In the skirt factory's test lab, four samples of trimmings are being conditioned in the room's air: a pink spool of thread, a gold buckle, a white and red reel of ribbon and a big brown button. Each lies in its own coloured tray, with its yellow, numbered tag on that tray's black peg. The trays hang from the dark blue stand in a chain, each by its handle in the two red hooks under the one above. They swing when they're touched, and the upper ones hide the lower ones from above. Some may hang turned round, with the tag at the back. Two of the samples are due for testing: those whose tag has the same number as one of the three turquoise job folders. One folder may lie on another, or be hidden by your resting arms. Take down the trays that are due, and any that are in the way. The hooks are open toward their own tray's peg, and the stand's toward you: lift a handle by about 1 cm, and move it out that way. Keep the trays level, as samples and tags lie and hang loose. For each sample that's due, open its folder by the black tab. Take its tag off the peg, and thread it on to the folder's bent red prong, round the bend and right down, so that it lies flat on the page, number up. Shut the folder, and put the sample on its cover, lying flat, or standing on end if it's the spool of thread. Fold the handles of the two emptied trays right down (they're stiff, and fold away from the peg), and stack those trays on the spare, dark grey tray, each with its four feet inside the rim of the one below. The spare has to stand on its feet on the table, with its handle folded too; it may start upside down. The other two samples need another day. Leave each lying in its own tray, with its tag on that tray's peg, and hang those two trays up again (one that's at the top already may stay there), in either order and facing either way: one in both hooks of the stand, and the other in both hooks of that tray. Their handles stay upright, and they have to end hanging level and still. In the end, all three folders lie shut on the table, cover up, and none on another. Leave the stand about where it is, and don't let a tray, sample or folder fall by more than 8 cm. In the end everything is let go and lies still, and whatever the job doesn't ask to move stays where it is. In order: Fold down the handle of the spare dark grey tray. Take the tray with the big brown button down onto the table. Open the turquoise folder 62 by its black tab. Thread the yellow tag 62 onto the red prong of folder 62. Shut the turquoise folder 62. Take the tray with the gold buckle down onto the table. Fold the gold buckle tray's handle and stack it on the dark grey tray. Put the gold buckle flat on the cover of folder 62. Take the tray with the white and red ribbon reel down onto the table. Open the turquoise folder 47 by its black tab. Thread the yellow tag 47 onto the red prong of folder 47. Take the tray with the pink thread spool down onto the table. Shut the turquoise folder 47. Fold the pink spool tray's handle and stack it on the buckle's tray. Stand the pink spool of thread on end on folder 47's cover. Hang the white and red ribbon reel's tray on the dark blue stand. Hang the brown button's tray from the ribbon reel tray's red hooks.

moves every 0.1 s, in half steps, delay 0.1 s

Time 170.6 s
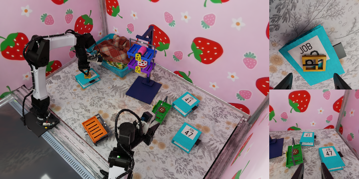C549 R519693377570516569570502429029 L420732493508600496513495401069

L575406471492522443500
L585402473492524440500
L590396471494524439500
L594392467494524439500
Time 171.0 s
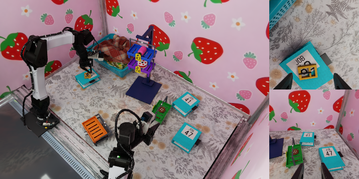C549 R519693377570516569570502429029 L430724490531594489502488401069

L597388465492524437500
L599386463494526436500
L604384461494526436500
L607386458494528436500
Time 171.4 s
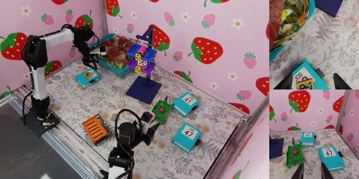C549 R519693377570516569570502429029 L439716488549586483493485401069

L606386460493528434500
L604392461493528434500
L601396464491528436500
L599396463491528436500
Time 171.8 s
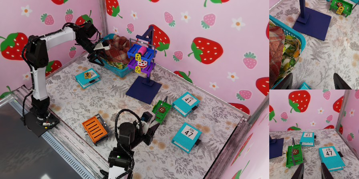C549 R519693377570516569570502429029 L454706485568568474477486404069

L597392465491528436500
L589390464490526434500
L584390465490526434500
L574394466490528434500
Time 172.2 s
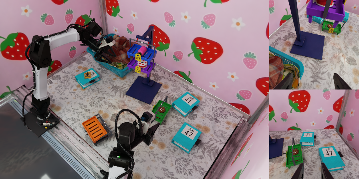C549 R519693377570516569570502429029 L465700483578552466467489406069

L569400466490530434500
L556420464490524450500
L543436464494520463500
L533444465496516474500
